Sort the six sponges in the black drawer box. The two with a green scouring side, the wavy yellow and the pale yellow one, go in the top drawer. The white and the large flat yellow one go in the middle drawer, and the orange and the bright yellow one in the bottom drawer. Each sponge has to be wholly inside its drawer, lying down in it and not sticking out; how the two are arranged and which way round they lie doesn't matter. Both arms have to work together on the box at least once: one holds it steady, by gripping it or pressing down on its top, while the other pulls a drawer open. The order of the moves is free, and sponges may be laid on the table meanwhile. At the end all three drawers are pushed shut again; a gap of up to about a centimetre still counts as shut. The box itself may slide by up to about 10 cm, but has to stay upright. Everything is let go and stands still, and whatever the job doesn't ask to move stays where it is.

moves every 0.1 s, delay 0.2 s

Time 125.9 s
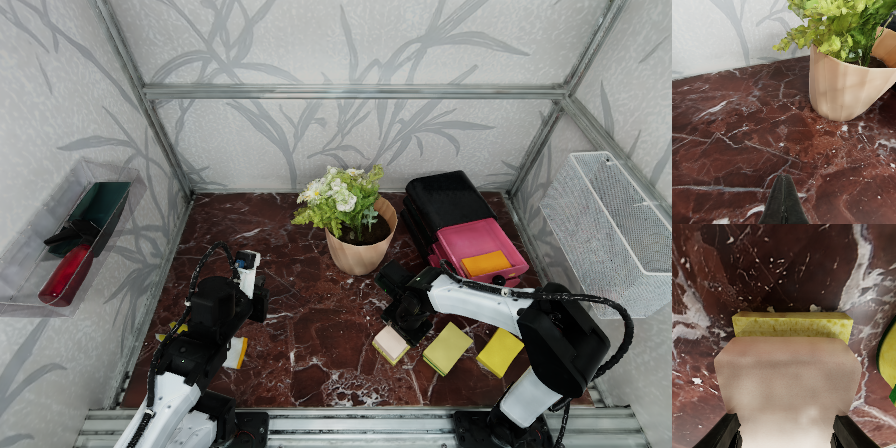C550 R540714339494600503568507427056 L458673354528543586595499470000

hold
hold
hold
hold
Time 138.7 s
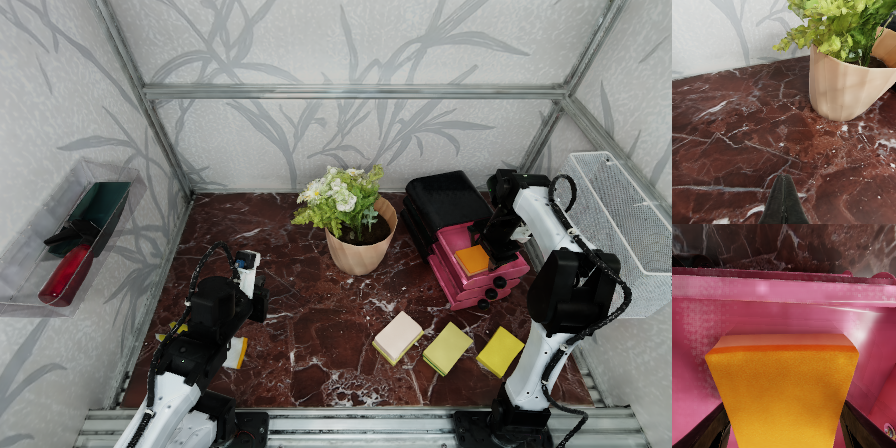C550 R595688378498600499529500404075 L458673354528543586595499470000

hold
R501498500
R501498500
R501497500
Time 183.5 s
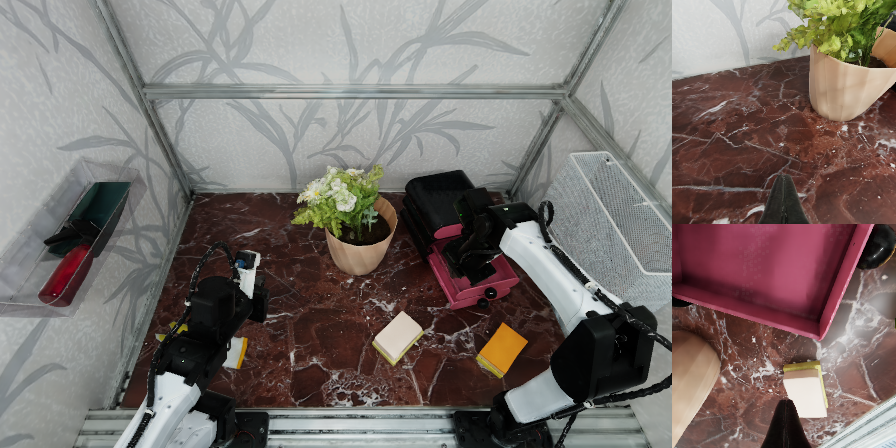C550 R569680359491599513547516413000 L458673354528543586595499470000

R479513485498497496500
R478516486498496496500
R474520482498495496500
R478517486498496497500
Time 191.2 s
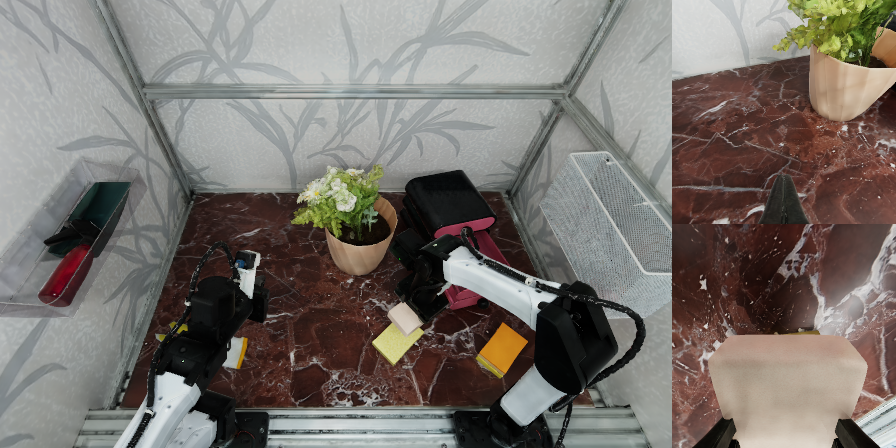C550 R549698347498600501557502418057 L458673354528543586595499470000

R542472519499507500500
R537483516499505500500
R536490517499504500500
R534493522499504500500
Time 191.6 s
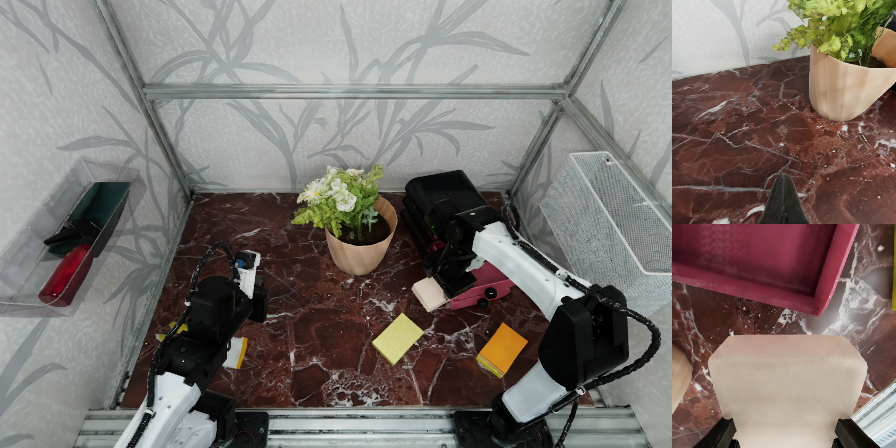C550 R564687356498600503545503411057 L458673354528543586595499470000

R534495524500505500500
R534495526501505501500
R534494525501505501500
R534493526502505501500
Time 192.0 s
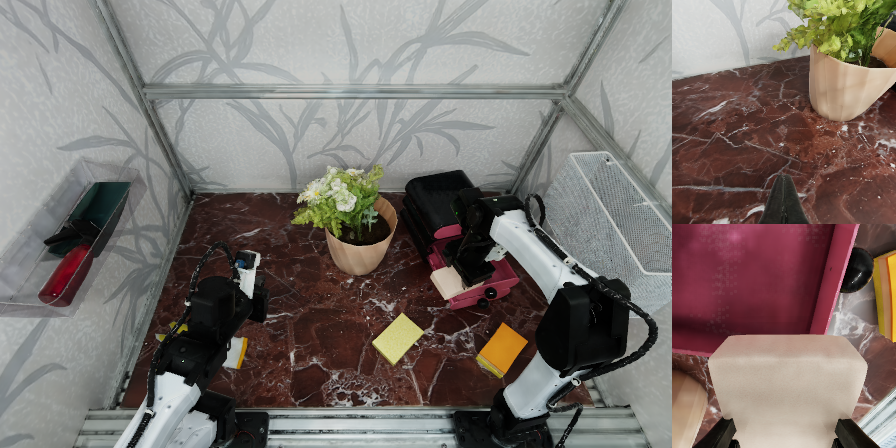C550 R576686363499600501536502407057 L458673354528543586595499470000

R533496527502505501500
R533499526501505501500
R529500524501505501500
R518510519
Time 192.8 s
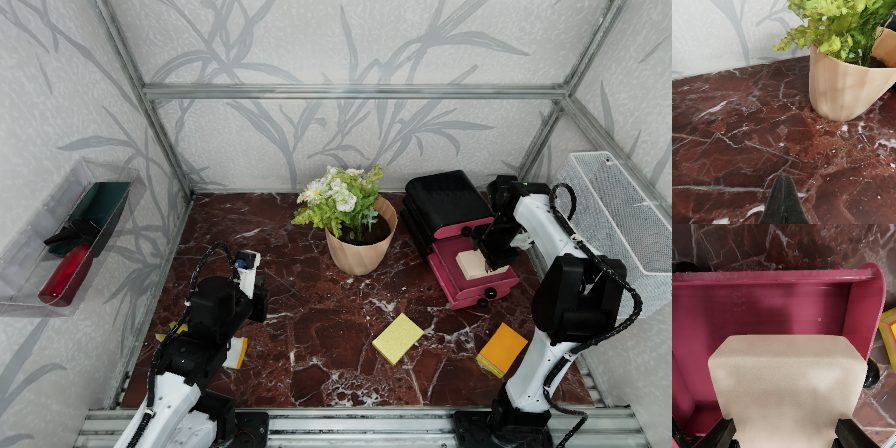C550 R595690375499600502523502403057 L458673354528543586595499470000

R498518505
R499516505
R498510506502498501500
R499509506
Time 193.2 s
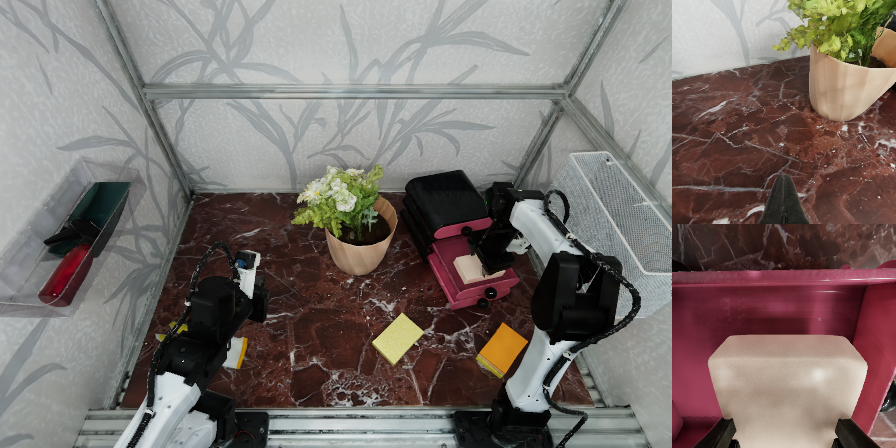C550 R595696375499600502523502403057 L458673354528543586595499470000

R498508505
R499510504
R498511503
R498510504
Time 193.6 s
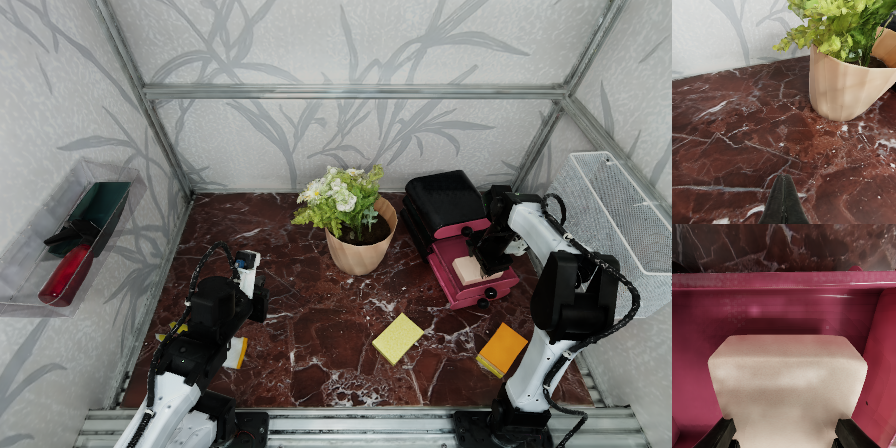C550 R595698376499600503523503403057 L458673354528543586595499470000

R498507503
R499505503
R499503503
R499502503
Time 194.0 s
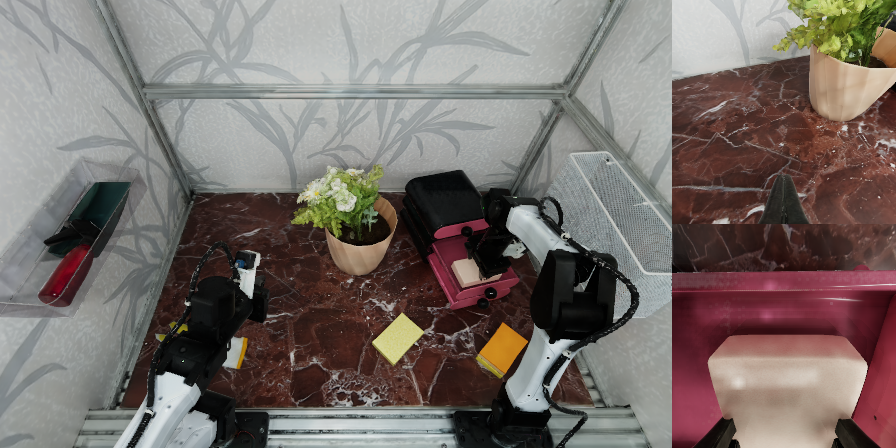C550 R595701376499600503523503403057 L458673354528543586595499470000

R498501502
R498501502
R498501502
R498501502
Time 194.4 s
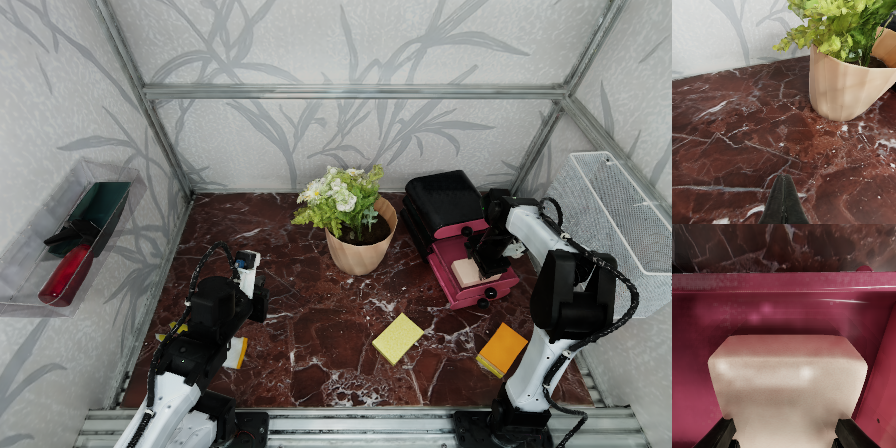C550 R595701376499600503523503403057 L458673354528543586595499470000

R499500502
hold
R499498501
hold
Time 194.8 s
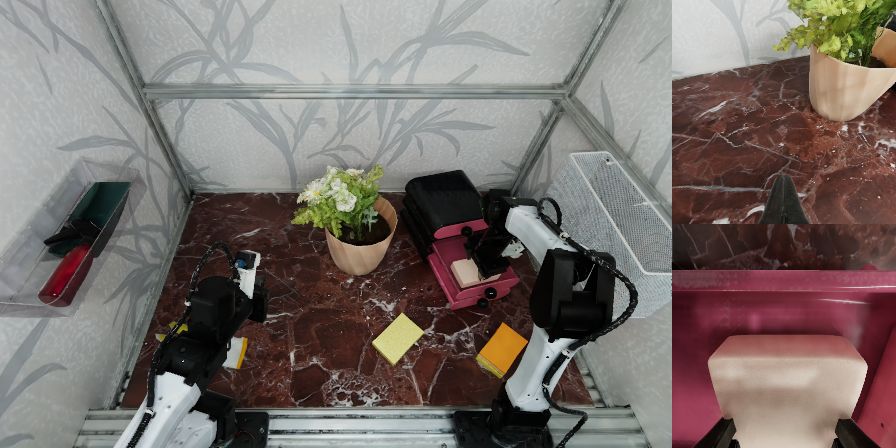C550 R594701377498600503525503403057 L458673354528543586595499470000

hold
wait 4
R501499501500500500520
R501499501500500500520
R500499501500500500512
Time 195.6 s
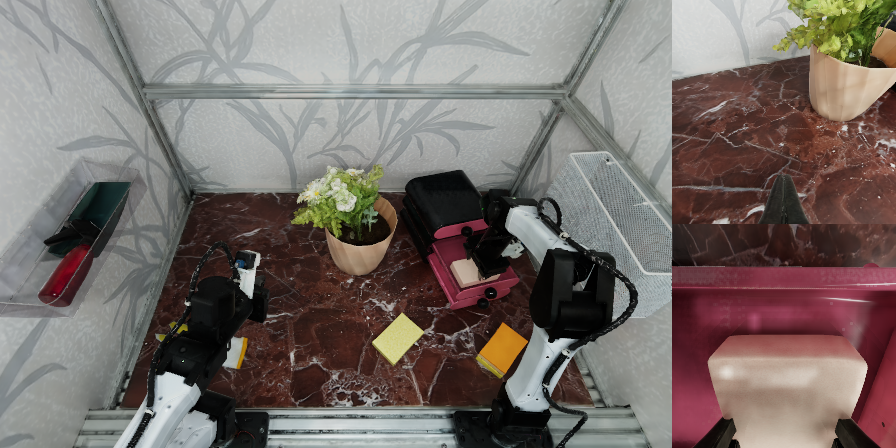C550 R594701377498600503525503403060 L458673354528543586595499470000

hold
hold
hold
R500494501506500502500
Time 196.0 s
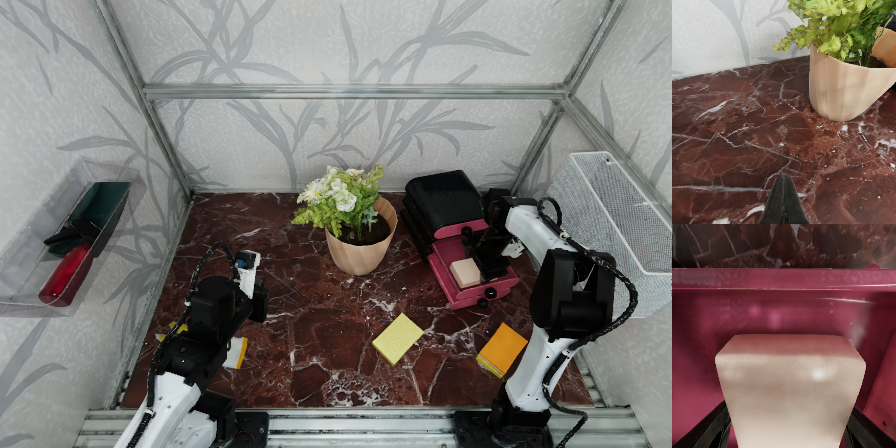C550 R594701377498600503525504403075 L458673354528543586595499470000

R499488502511500503500
R499485506519500505500
R499480509525500506500
R498482515527500506500
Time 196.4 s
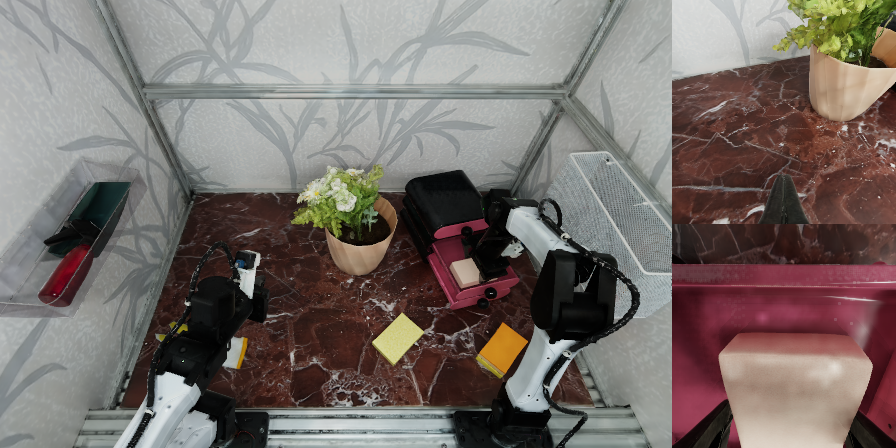C550 R594701377496600507525507403075 L458673354528543586595499470000

R497487519527500506500
R497493519523499505500
R499494516517499503500
R500492513513499501500
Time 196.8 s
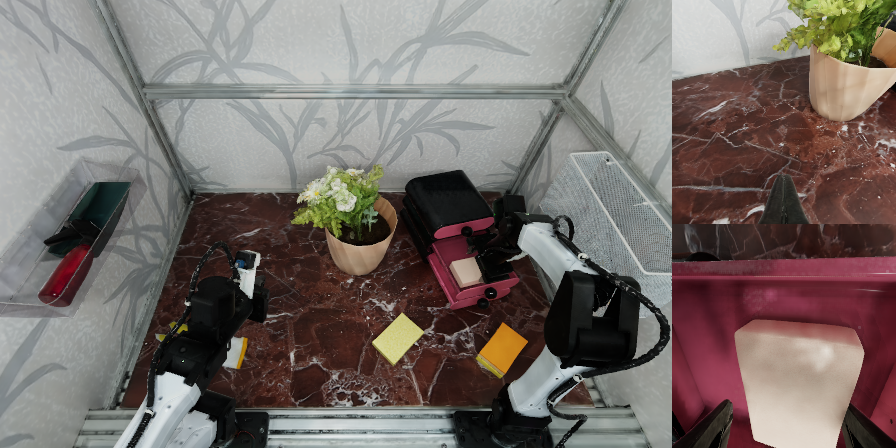C550 R593698378491596526523528407075 L458673354528543586595499470000

R501490511510500500500
R501491506507500500500
R501492503506500500500
R501493502505500500500
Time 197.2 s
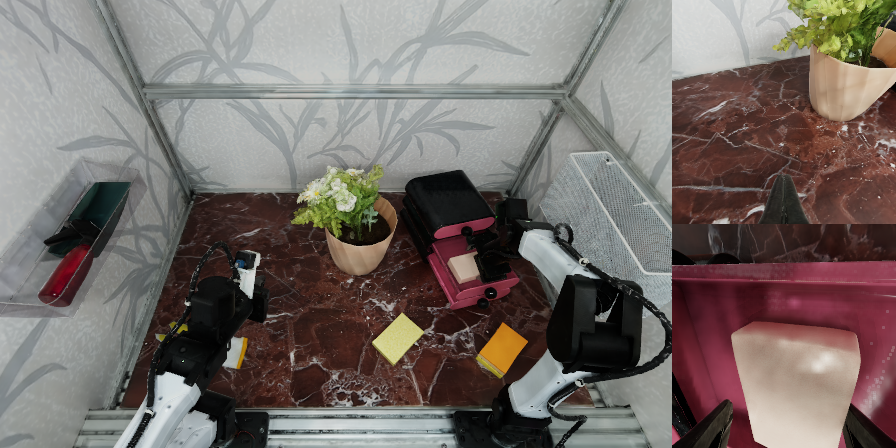C550 R593698381489593534522536409075 L458673354528543586595499470000

R501494501504500500500
R501496501
hold
hold
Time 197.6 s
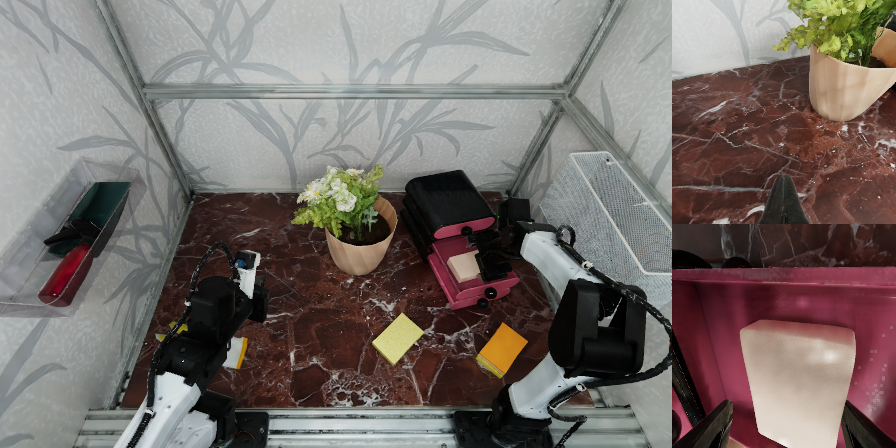C550 R593696381489592538522540411075 L458673354528543586595499470000

hold
hold
hold
R500504499504500501460
R500508499508500502460
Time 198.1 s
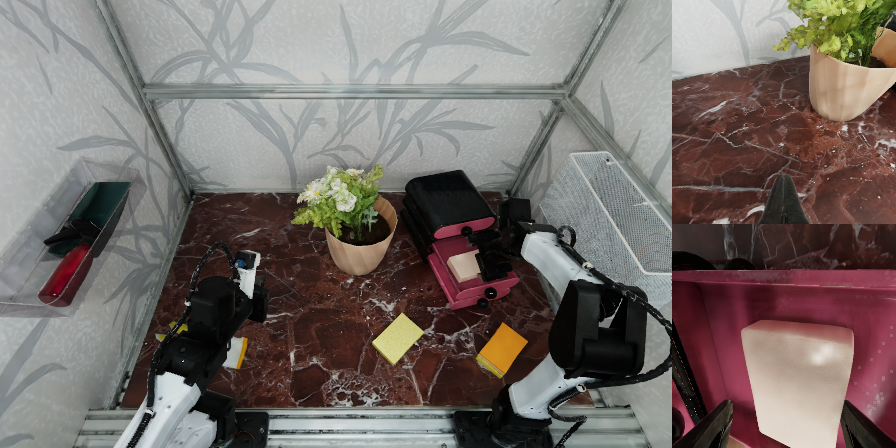C550 R593696381489592539522540411075 L458673354528543586595499470000

R499506505508500502479
R497499516508500501500
R496494525508499501500
R494495526507500501500
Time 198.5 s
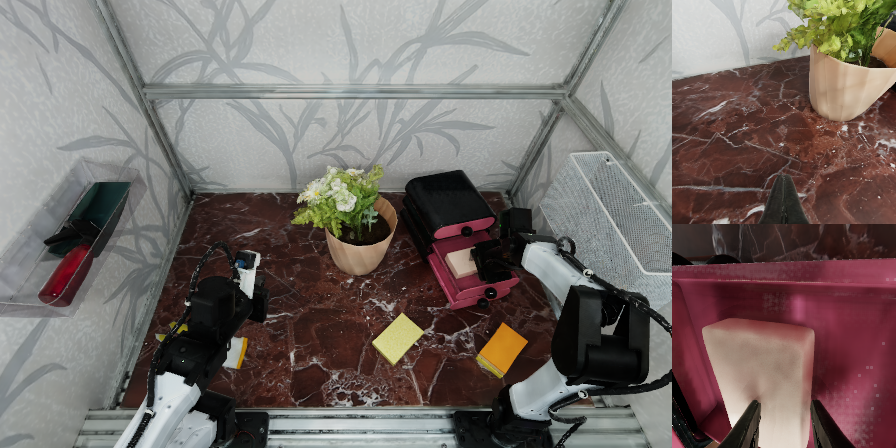C550 R593699379488590542521544413036 L458673354528543586595499470000

R494497526506500502500
R494498528505500502500
R492497528505500502500
R491497529505500502500
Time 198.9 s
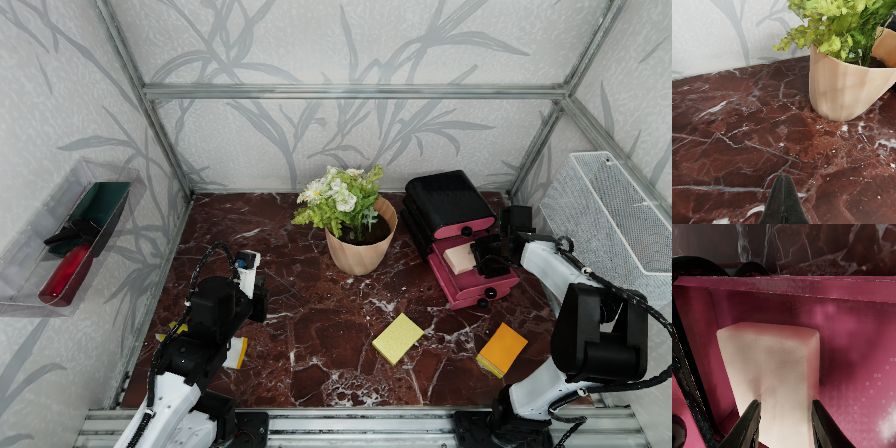C550 R593698384488587547521549416036 L458673354528543586595499470000

R492497522504500502500
R494498516503501502500
R498487503500501501500
R500476494498501500500
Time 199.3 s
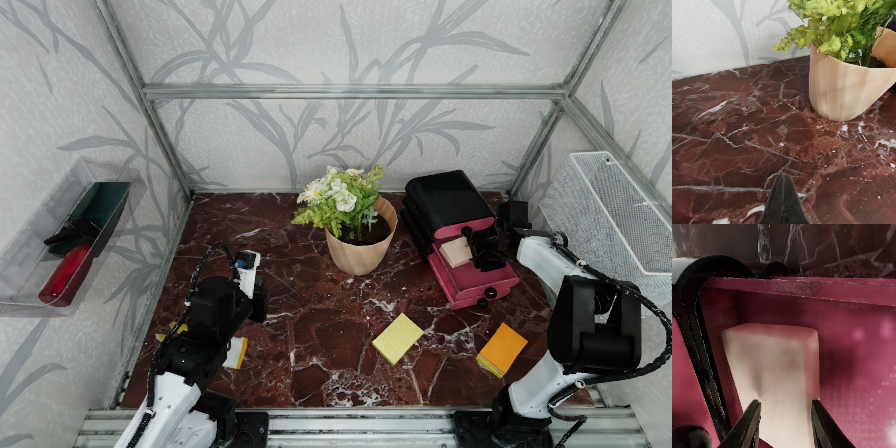C550 R592698389487585551521552418036 L458673354528543586595499470000

R504467478492501499500
R508461464488500497500
R500466456485498496500
R494477451482496494500
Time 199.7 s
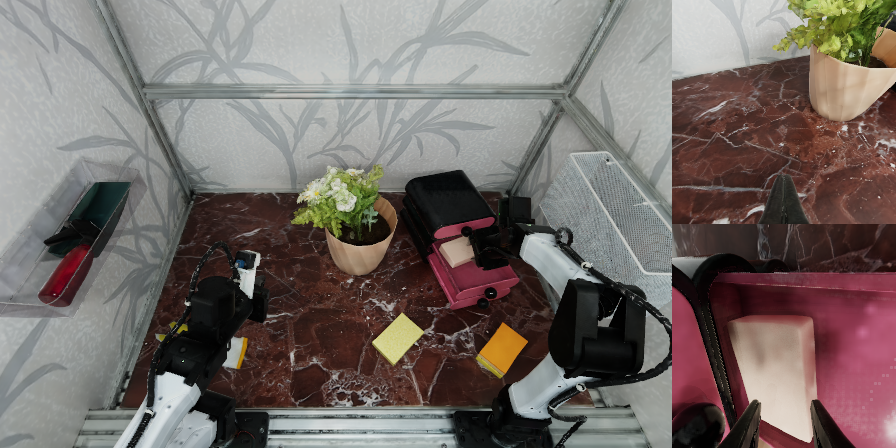C550 R592692387486587548521550416036 L458673354528543586595499470000

R490489454482496494500
R480497458484494494500
R471498464488492494500
R466498467490491494500
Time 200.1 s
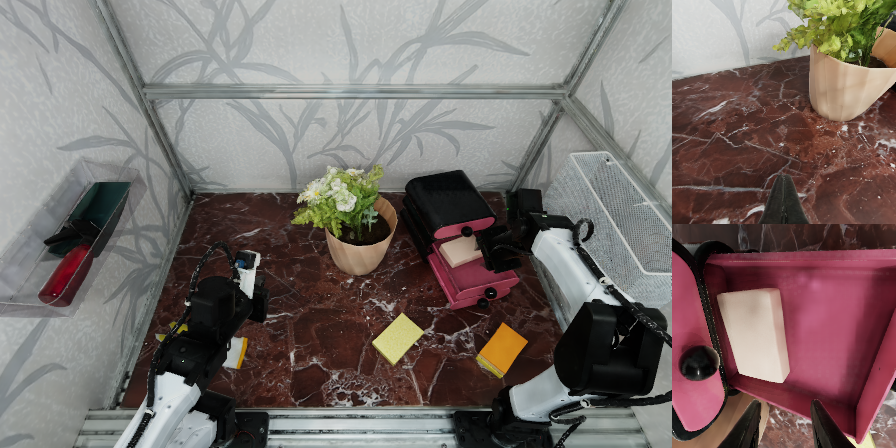C550 R591684375488592536525538411036 L458673354528543586595499470000

R476499475492495496500
R478504474492496496500
R475508473491496495500
R469508469490494494500
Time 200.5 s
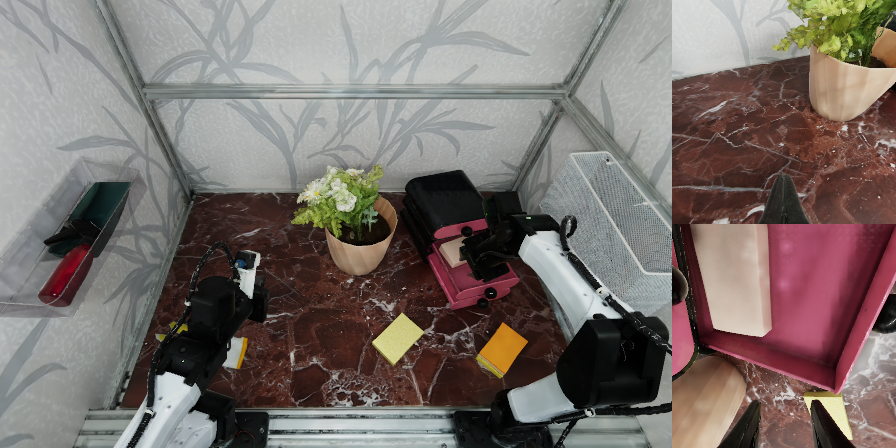C550 R580683367488595529537531412036 L458673354528543586595499470000

R476506475492496495500
R480510476492497495500
R480515475492497494500
R474519473492495493500
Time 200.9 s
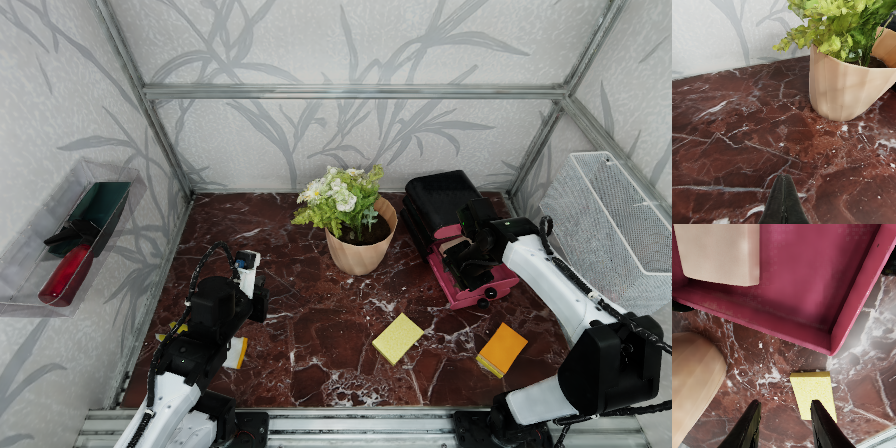C550 R569684361488597522546525415036 L458673354528543586595499470000

R479515478493496494500
R482517480493497494500
R481521480493497494500
R476528476492496493500
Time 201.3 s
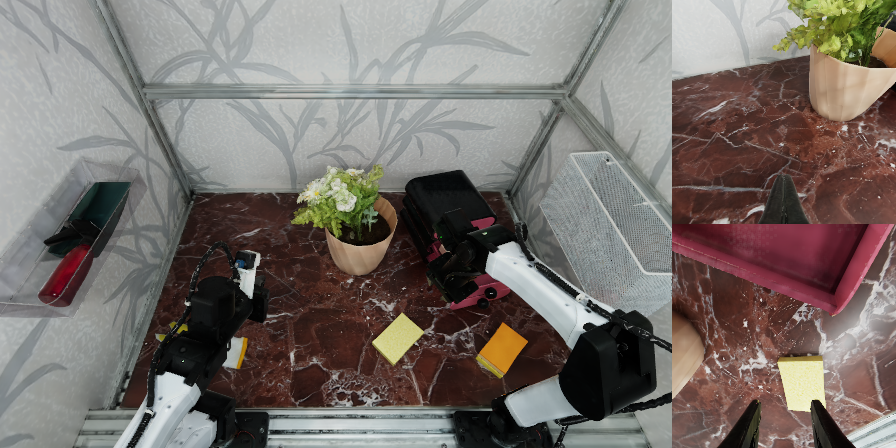C550 R560688354489598516554519418036 L458673354528543586595499470000

R480524481493497494500
R481524483493497493500
R480524484493497493500
R478527481493496493500
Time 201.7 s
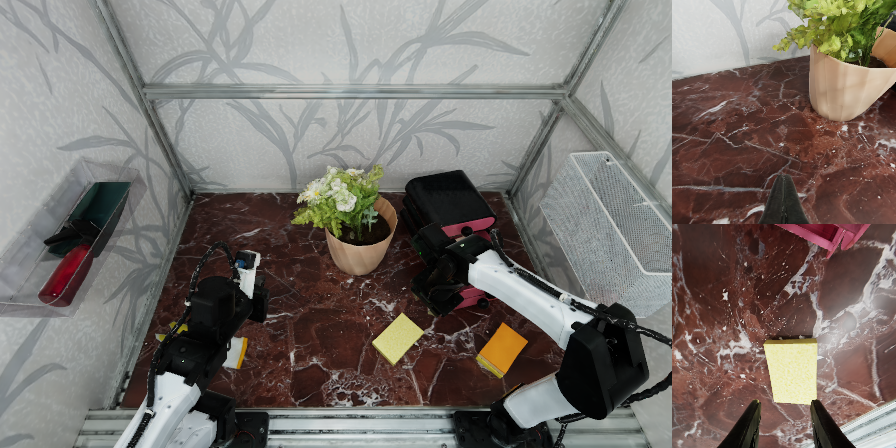C550 R552694347491599510560513421036 L458673354528543586595499470000

R481525482493496493500
R488524486495498494500
R492522491496500495500
R494523492496500495500
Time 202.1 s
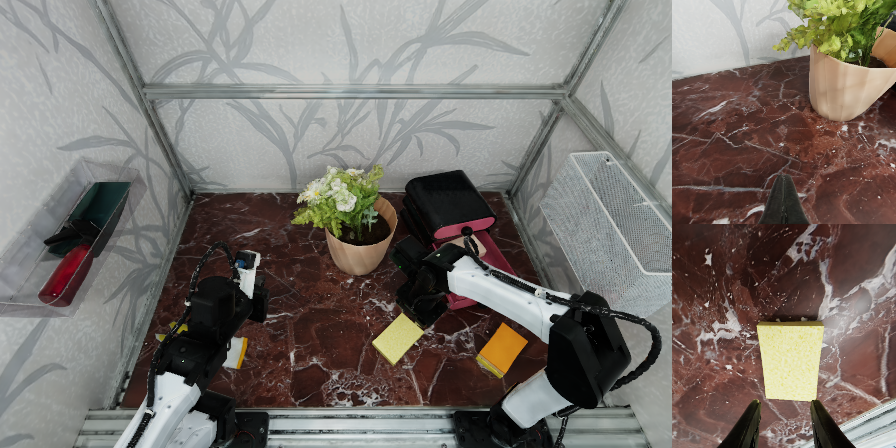C550 R545700343494600504566508425036 L458673354528543586595499470000

R496521493496500495500
R497519493497500495500
R498517493497500495500
R498516493497500495500
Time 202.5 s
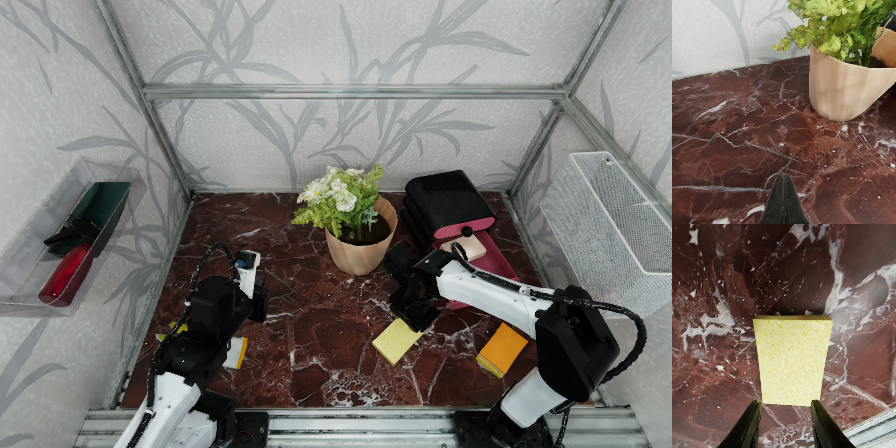C550 R542704341495600503567506426036 L458673354528543586595499470000

R498516493497500495500
R499516493496501495500
R500515493496501495500
R502512494497501495500
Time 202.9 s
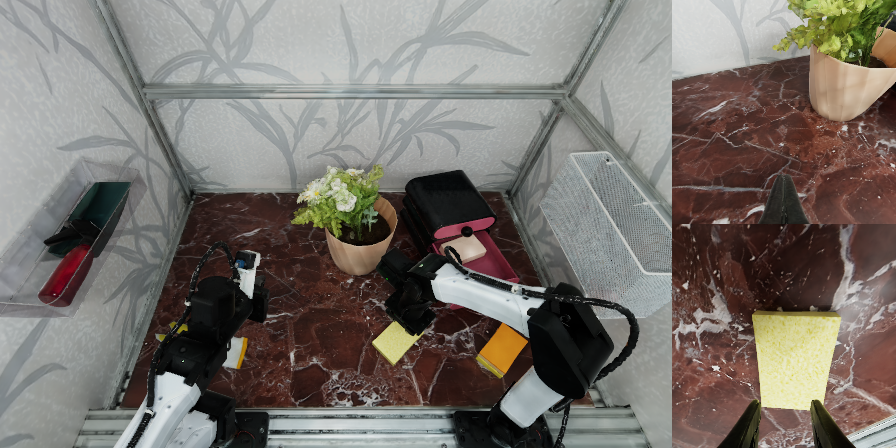C550 R540707340495600502569505427036 L458673354528543586595499470000

R503510494497501495500
R503509493497501496500
R504508494497501495500
R504508494497501495500
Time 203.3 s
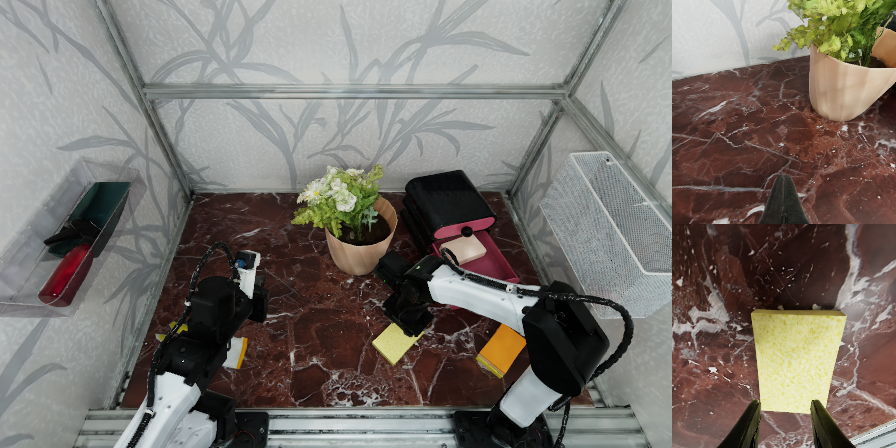C550 R539708340495600502569505428036 L458673354528543586595499470000

R504507495497501496500
R504504496498501496500
R504501497
R503500498
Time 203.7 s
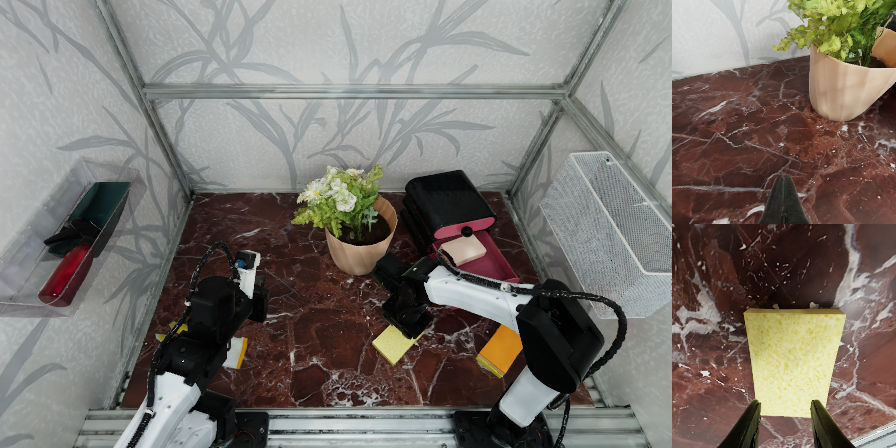C550 R539710339497600500568502427036 L458673354528543586595499470000

R502500499
hold
hold
hold
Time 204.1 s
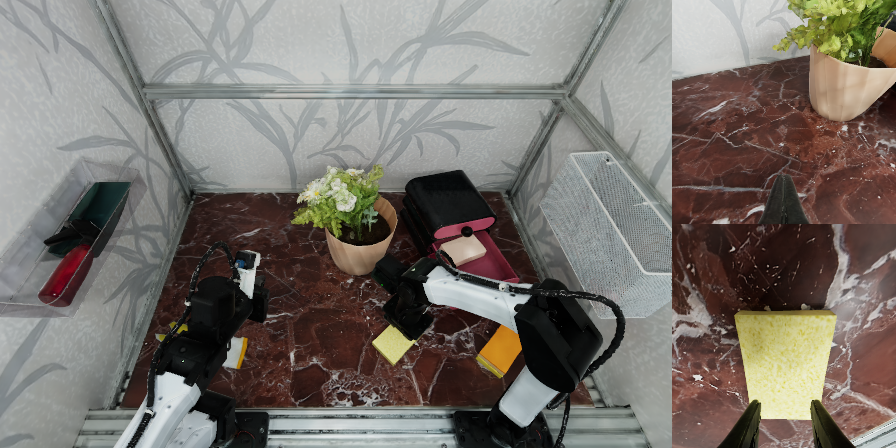C550 R540711339499600499568500427036 L458673354528543586595499470000

hold
R499503501500500501540
R499506501500500501540
R499509500500500501534
R499512500500500501514
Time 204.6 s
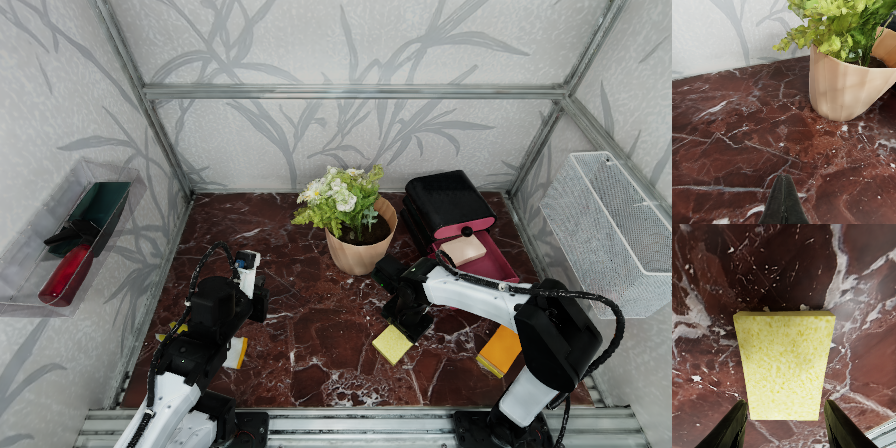C550 R540711338500600499568499427065 L458673354528543586595499470000

R499513501501501501507
R498512502
R497513502
R497513503
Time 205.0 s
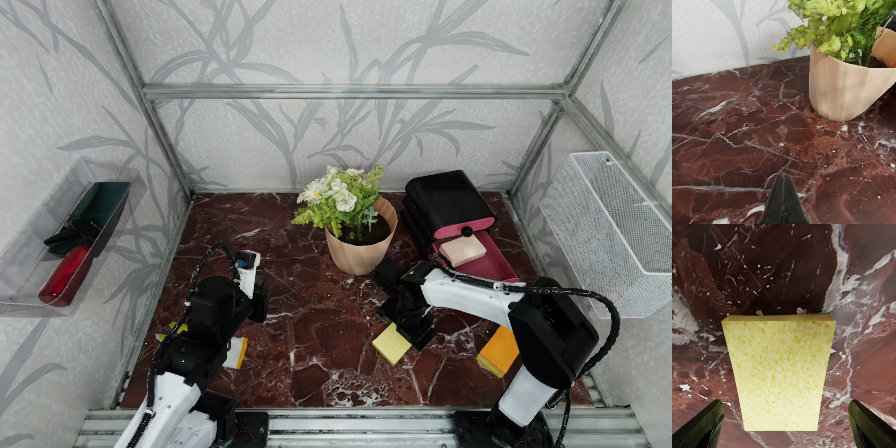C550 R541714338501600498568498427088 L458673354528543586595499470000

R497513503
R497509503
R497508503
R497509503
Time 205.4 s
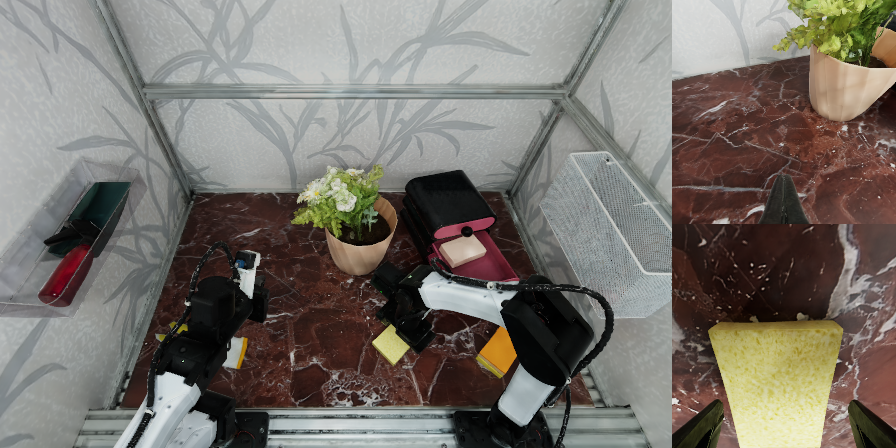C550 R541718338501600498567498426088 L458673354528543586595499470000

R498511502
R498512502
R498508502
R497504503
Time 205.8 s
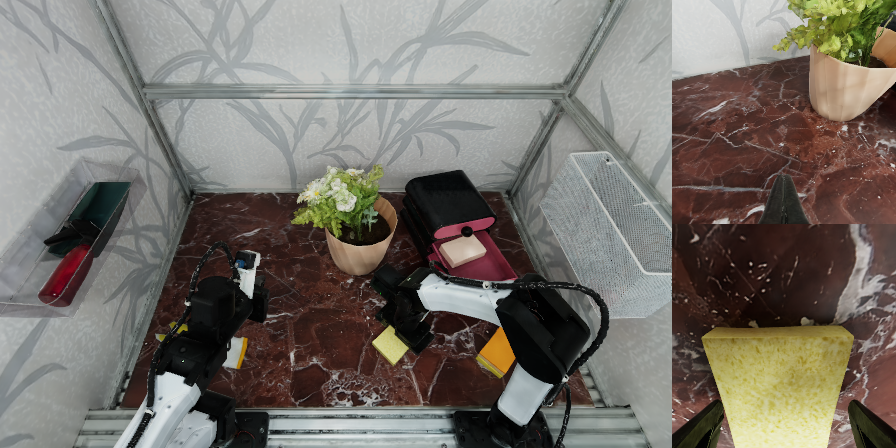C550 R541720338501600498567498426088 L458673354528543586595499470000

R497502503
R498501502
R498502501
R498501501
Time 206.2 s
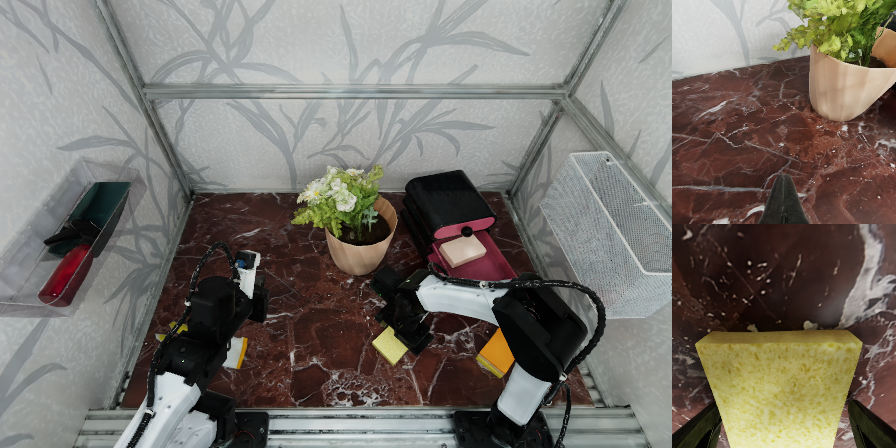C550 R541721338500600499567499426088 L458673354528543586595499470000

hold
hold
hold
hold
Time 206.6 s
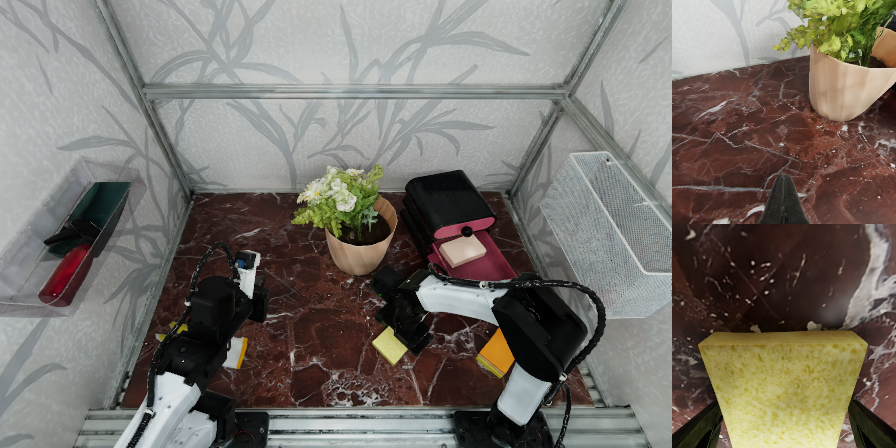C550 R540721338500600499567500426088 L458673354528543586595499470000

hold
hold
R500500500500500500468
R500500500500500500468
